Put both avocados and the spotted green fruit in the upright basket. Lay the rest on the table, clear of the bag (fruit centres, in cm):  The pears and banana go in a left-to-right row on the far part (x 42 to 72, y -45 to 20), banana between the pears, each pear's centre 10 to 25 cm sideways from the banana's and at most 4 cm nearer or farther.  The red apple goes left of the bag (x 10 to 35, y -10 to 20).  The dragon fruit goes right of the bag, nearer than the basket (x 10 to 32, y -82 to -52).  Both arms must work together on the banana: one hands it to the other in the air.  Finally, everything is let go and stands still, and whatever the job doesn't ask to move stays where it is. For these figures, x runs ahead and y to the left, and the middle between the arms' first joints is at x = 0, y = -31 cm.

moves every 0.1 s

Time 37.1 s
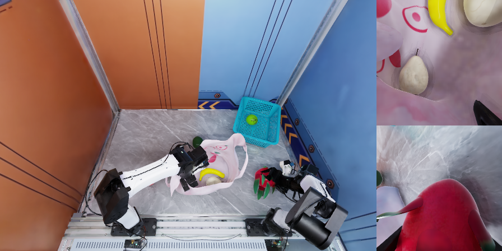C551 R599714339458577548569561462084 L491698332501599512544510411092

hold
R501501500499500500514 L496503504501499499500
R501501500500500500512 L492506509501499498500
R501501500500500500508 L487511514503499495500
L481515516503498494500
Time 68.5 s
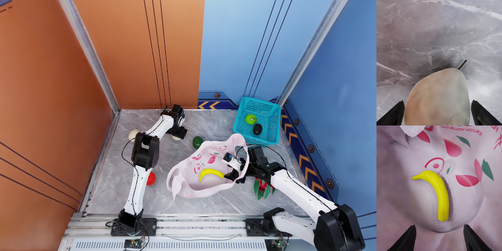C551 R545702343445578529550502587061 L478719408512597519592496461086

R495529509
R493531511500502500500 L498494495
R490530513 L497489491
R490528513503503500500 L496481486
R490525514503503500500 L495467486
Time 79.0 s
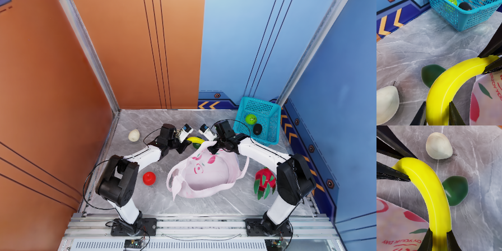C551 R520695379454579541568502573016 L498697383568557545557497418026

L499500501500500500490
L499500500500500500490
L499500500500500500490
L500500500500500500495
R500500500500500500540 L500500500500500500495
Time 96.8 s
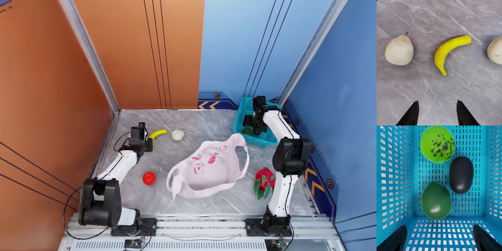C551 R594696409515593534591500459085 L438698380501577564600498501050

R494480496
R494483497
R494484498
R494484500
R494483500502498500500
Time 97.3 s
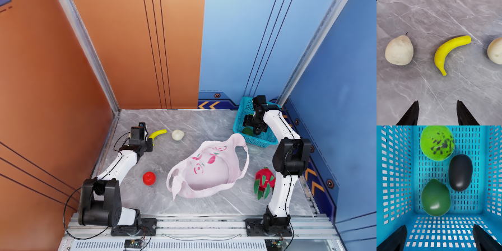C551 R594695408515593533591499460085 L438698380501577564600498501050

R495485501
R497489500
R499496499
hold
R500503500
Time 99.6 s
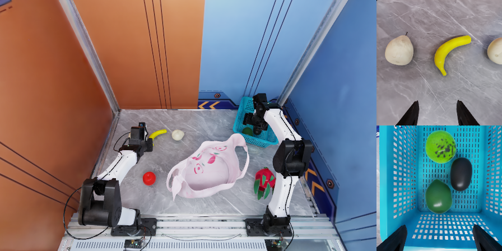C551 R593691408515593535592500461085 L438698380501577564600498501050

done
